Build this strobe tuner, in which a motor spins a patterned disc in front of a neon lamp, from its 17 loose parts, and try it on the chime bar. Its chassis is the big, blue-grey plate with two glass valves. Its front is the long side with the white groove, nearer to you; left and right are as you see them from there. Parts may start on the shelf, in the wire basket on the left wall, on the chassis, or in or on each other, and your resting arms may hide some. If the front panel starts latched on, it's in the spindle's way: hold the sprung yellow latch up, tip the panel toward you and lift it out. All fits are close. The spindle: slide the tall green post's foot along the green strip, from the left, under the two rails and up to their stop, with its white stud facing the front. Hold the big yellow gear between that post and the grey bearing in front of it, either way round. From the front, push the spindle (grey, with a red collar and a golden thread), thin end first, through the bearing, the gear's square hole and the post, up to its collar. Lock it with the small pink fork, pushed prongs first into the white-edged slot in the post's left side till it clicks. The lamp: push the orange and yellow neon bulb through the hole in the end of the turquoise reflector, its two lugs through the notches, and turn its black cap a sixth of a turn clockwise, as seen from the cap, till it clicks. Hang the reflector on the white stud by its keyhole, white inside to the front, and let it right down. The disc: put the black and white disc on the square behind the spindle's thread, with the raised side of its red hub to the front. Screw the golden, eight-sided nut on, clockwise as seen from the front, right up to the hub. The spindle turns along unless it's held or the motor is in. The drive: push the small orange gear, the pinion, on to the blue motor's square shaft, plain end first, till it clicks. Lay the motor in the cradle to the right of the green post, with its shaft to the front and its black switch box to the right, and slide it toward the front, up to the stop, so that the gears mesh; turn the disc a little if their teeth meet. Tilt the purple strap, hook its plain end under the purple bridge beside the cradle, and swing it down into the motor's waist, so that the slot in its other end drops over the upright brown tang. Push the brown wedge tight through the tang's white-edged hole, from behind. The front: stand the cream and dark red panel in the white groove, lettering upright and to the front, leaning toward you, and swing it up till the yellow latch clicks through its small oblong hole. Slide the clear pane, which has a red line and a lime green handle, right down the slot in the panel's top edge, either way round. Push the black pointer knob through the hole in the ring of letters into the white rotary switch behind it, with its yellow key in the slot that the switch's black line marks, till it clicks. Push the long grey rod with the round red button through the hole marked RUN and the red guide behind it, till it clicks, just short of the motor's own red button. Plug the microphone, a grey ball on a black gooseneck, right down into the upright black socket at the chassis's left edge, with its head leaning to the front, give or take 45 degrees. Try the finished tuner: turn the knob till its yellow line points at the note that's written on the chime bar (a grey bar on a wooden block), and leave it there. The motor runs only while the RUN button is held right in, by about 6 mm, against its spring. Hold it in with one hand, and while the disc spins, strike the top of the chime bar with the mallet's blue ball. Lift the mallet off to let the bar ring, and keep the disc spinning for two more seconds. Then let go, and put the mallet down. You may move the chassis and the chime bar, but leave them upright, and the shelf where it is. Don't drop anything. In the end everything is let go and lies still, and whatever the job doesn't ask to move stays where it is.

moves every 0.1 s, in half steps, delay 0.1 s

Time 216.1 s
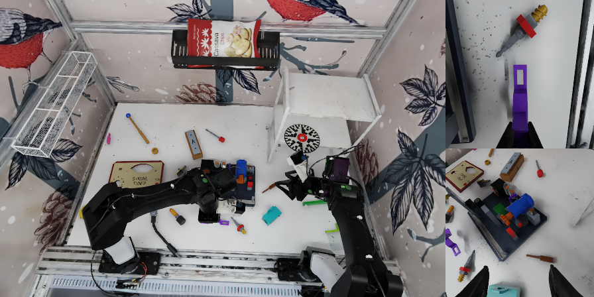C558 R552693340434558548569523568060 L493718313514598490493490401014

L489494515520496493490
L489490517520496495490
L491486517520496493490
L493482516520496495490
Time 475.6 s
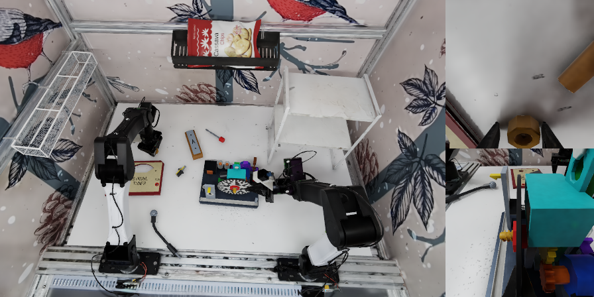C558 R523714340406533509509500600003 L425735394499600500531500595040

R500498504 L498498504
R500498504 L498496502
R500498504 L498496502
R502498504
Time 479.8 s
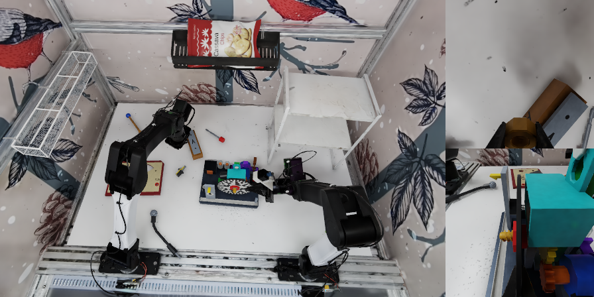C558 R523714340406533509509500600003 L457721399495595532550475583027

R500498504 L557450523538502502490
R500498504 L545454522532502500490
R500498504 L565442520540502498490
R500498504 L579432516548504495490
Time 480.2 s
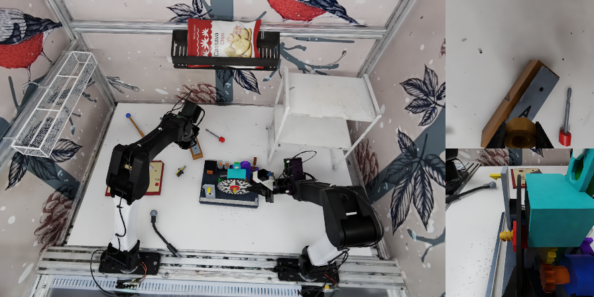C558 R523714340406533509509500600003 L467716399497590543554465577027

R500498504 L593416509554502491490
R500498504 L608400504559504487490
R500498504 L606390500561502481490
R500498504 L598390497561498477490
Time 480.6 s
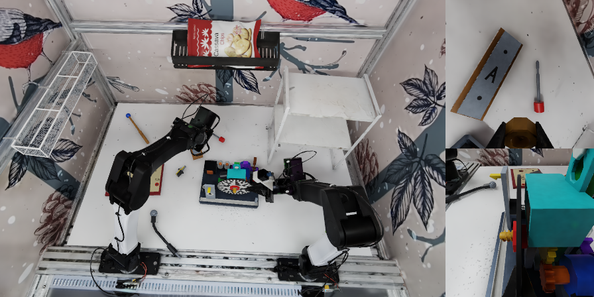C558 R523714340406533509509500600003 L485706394505579561557448563027

R500498504 L589388487559496473490
R500498504 L587386481558496469490
R500498504 L581384472556494465490
R500498504 L580378464554494461490
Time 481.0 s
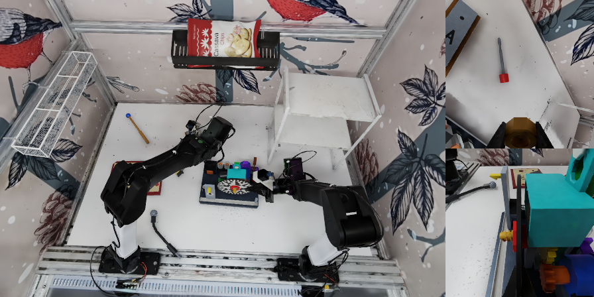C558 R523714340406533509509500600003 L500694387515563576552429548027

R500498504 L578380454552494457490
R500498504 L573382444547494453490
R500498504 L559398445542494454490
R500498504 L547408449536492456490
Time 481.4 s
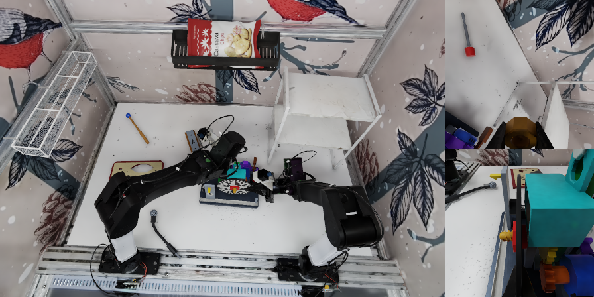C558 R523714340406533509509500600003 L514682374528545585541414532027

R500498504 L538418454532492456490
R500498504 L519434477526490467490
R500498504 L516440471522492465490
R500498504 L520442459522494463490
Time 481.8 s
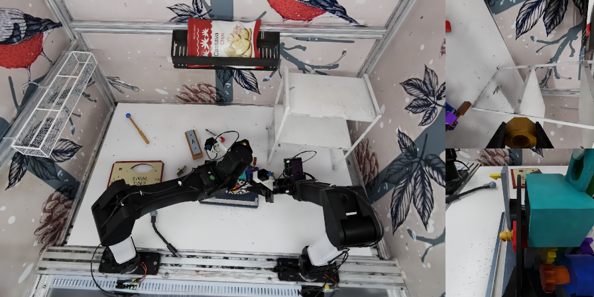C558 R523714340406533509509500600003 L520677366533534588531408524027

R500498504 L527442442522496459490
R500498504 L522446457518496465490
R500498504 L516446455516494463490
R500498504 L509448451516494461490
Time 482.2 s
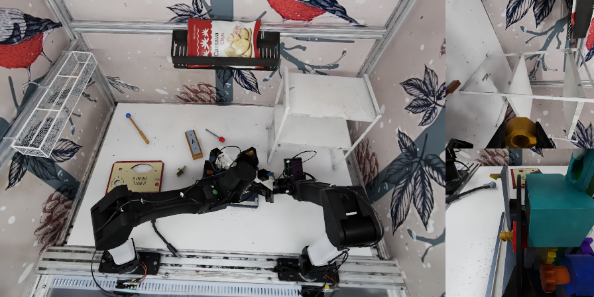C558 R523714340406533509509500600003 L526674356539525589521404518027

R500498504 L510450435514494457490
R500498504 L509454451512496463490
R500498504 L505454452510494461490
R500498504 L499458448510494459490
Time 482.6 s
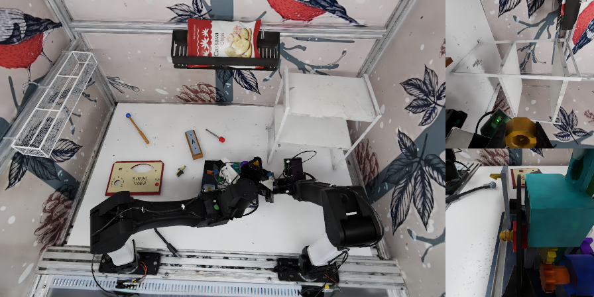C558 R523714340406533509509500600003 L529672346543518588510402514027

R500498504 L498462432508496456490
R500498504 L499464448506496462490
R500498504 L493472450504494460490
R500498504 L489482449502494458490
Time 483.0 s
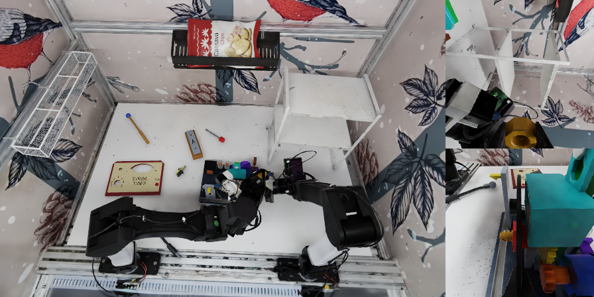C558 R523714340406533509509500600003 L532670334547510588497401513027

R500498504 L486498435500494458490
R500498504 L489520443500492464490
R500498504 L484538467498486468490
R500498504 L483564487497480474490
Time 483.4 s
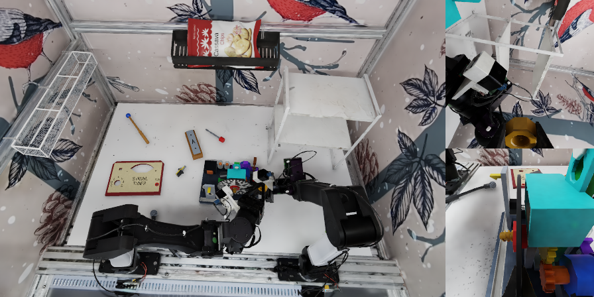C558 R523714340406533509509500600003 L531673323548504588484402513027

R500498504 L478586505497478482490
R500498504 L473588514497476486490
R502498504 L469584518497476488490
R500498504 L477554515497480486490
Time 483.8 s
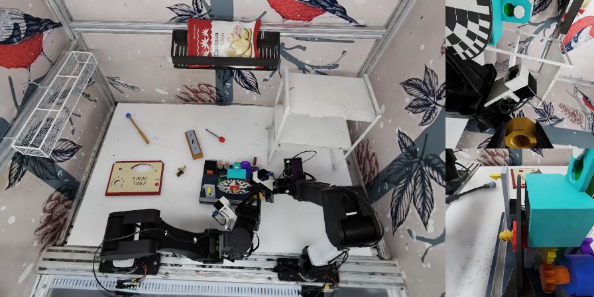C558 R523714340406533509509500600003 L528688324539505592482403513027

R500498504 L471554518499480488490
R500498504 L465562520499478488490
R500498504 L457584524500476492490
R500498504 L465568520500480494490
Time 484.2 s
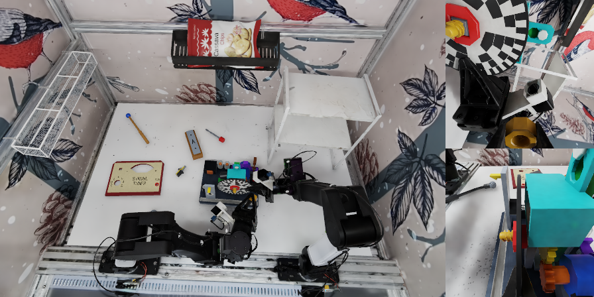C558 R523714340406533509509500600003 L525695325534504594479403512027

R500498504 L459558522499478490490
R500498504 L455548521499476486490
R500498504 L451554521499476486490
R500498504 L453556521499478490490
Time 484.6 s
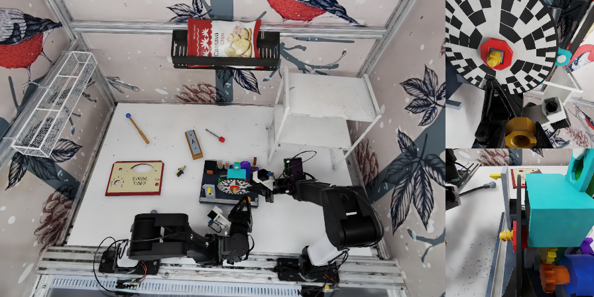C558 R523714340406533509509500600003 L520705327525504597476404511027

R500498504 L457548518499480490490
R502498504 L463536520499482488490
R500498504 L467528520501484488490
R500498504 L471526522501486490490
